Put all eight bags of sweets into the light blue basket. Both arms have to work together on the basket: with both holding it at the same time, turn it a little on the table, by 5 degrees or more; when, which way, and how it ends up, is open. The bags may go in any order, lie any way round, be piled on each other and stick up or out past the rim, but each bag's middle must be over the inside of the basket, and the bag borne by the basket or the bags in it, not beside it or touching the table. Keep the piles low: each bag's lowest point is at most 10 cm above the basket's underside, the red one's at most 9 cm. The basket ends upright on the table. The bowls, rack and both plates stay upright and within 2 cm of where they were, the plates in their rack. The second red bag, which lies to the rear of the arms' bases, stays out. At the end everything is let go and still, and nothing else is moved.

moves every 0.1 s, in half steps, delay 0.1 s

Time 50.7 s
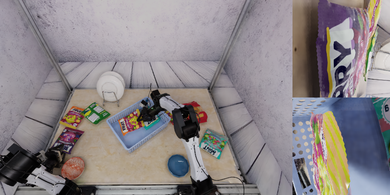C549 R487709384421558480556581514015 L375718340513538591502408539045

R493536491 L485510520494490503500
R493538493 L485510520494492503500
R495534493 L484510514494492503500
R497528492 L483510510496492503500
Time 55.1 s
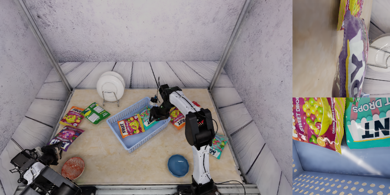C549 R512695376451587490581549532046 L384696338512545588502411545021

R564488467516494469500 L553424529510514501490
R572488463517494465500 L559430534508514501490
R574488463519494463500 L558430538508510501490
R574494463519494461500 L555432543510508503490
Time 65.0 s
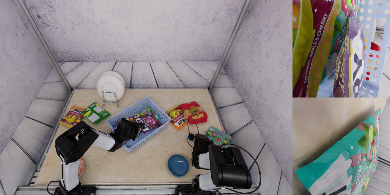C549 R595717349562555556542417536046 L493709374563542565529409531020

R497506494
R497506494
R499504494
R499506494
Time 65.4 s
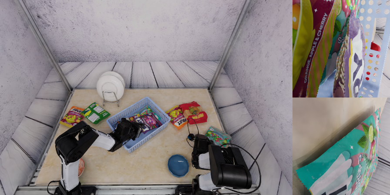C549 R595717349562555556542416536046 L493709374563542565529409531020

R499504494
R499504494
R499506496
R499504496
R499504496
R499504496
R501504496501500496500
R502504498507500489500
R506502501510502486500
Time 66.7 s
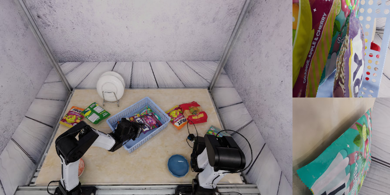C549 R596716349565546560536411529046 L493709374563542565529409531020

R508502503
R506504501
R506504499
R504504499
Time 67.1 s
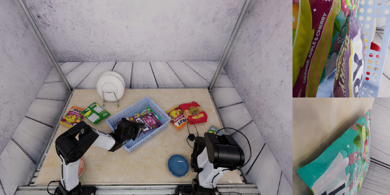C549 R596716350565546561536411529046 L493709374563542565529409531020

R504504499
R504504499
R504504499
R504504499495502497460 L500502500500500500527
R504504499495502497460 L500502500500500500527
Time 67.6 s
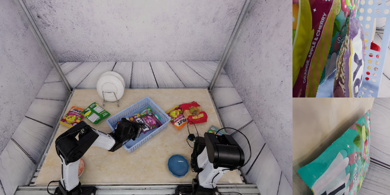C549 R596718349564548560536412532027 L493709374563542566528409531024

R509492505503504495474 L500504500500500500521
R510482511509504495490
R510480511509504495491
R508480511510504497491
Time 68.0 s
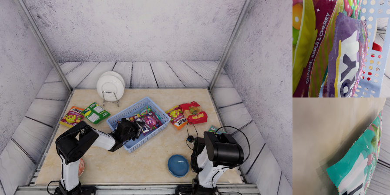C549 R596719349564550559536413534011 L493710374562543565529410532045

R508480511508504497491 L500496500
R507482509508504497491 L500494500
R507484507508504497491 L491484493
R505486505506502497491 L480474489
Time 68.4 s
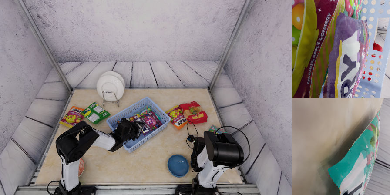C549 R596719349564549559535413533010 L493710374562543565529410532045

R503488504506502499491 L463456493
R503490504 L449436499
R493480497 L443430514504498499500
R482470488 L441440523502496500500
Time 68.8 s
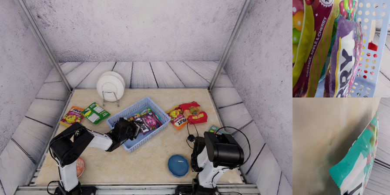C549 R596718349565548559535412532010 L488703375562541567527409531045

R475462483 L442462520
R470472476 L446474518495498505500
R471488466486496502492 L446474520497498505500
R473496464482492503492 L449466522499498504500
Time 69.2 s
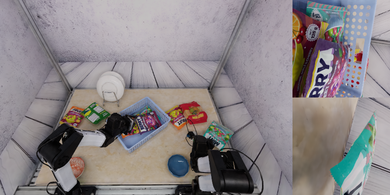C549 R593707349565542564534409525010 L479699379559543568527410534045

R469490468482488501492 L449462525500498502500
R468490472480484501492 L449460525
R462484477480482501492 L447462524500498502500
R459474484480480501492 L447466522
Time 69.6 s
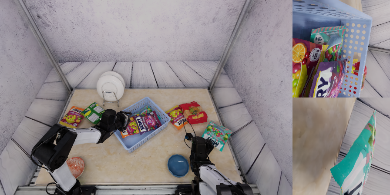C549 R588702346561543567532410529010 L470696384556544570526410535045

R446462490480474501492 L446468520500498502500
R440456490480470501492 L446468518502498500500
R456476488482478501492 L463472509
R454476490482478501492 L467472507
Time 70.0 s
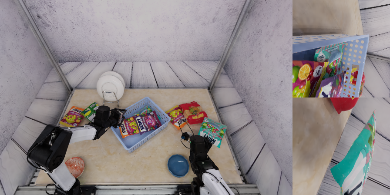C549 R580692346551544574527410534009 L462695388553545572525411537045

R448472491482476501492 L467472507502502500500
R437458497486474502492 L463470509502500502500
R434444501492474503492 L457468512
R434446503492474503492 L457468512504498501500
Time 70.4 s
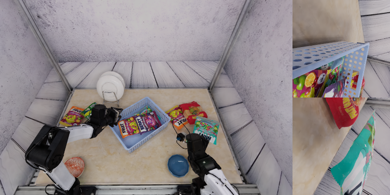C549 R571686346540549578521413544009 L456695389552546572524411539045

R443454500492478501492 L461470510
R440460503490478499492 L455474509504498499500
R436462505490478499492 L449474509
R428460508492476501492 L441474509504498499500
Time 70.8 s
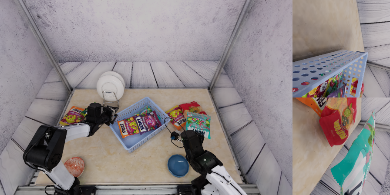C549 R562679347530551581515414548009 L450694391550546573524411539045

R427456510494476501492 L436474507504498499500
R425458513494476503492 L440476505504498501500
R423460513494476503492 L442476502
R419464514494474503492 L441480500504500501500
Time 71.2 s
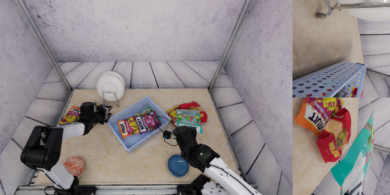C549 R549672349518553583507415553009 L439694394547546575522411541045

R413468514494472503492 L441482498504500501500
R409474515492470503492 L441486496502498502500
R408474517492468503492 L443490494
R404478518492468503492 L444494490502500500500
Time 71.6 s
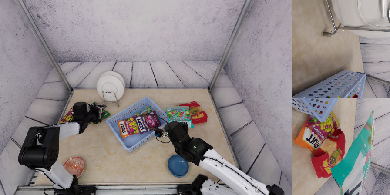C549 R537668352507556583500417556009 L428695395544546577520411541045

R399478516492466503492 L444498488502500500500
R396480519495464505492 L445504486500500500500
R394480519495464507492 L445510482500500500500
R392482520497464507492 L446520477498500500500
